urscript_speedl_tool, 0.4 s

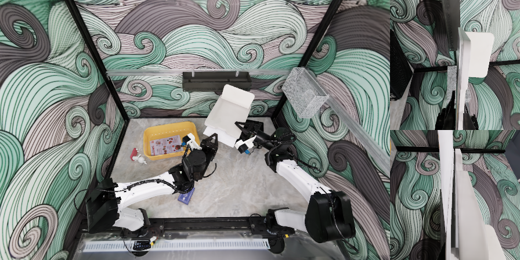R 192 539 488, -82 -12 56, 8 -99 -9, 14. L 85 540 419, 44 -4 89, 6 -100 -7, 9. Camera 891, 0 76 65, 100 0 0

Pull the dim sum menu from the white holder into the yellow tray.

speedl(in_tool([-0.001, 0.001, 0.000, 0.01, -0.01, -0.01]), a=5) # right
rq_move(255) # right
speedl(in_tool([-0.001, -0.001, 0.002, 0.01, 0.00, 0.01]), a=5) # left
rq_move(255) # left
